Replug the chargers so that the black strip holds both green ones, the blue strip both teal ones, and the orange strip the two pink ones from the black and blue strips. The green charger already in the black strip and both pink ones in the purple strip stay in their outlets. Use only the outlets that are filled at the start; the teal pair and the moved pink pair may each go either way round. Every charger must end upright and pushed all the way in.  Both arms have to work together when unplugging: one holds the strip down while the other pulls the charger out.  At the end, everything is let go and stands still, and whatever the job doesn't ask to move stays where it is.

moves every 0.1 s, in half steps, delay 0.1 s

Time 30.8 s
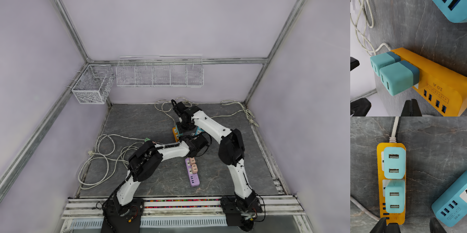C550 R511695379493597525596500528049 L509704371478560577514580442000

R476520518506502506500 L513510499
R478518519506500506500 L513510499
R479516517506500506500 L513510499
R479516517506500506500 L513510499
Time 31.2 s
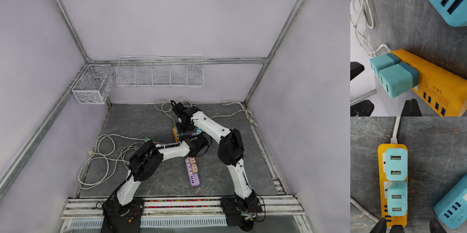C550 R511695380492596526596500527049 L510704372478560577514580442000

R483514515504500505500 L508508498
R486510510 L504504498
R491504506
R493498503
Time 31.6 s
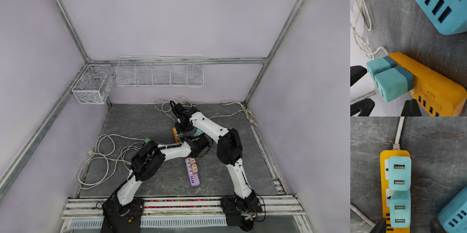C550 R509698382491596527596501527049 L511706371478560577514580442000

R496494499
R498494499
R498496499
R498496499
R500496500
R498496499
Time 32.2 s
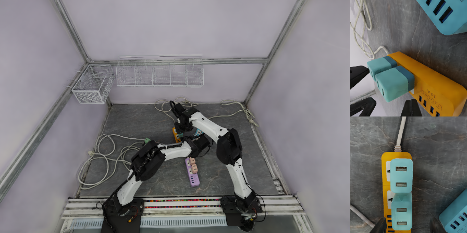C550 R509698382491596527596501527049 L511705371478560577514580442000

R500496500
R500496500
R500496500
R500496500
R500496500
R497506501 L499510504
R494518498 L497518508
R489532498503500499500 L497528512500498500500
